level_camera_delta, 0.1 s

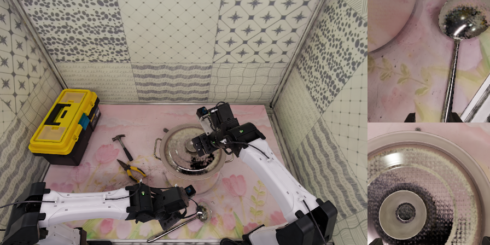R 86 638 437, -28 81 51, 86 -1 50, 91. L -32 772 225, 30 93 23, 53 4 -85, 32. Camera 884, 0 77 63, 100 -1 0

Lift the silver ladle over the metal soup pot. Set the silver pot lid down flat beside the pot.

R472496493494497498500 L518512490494509505499
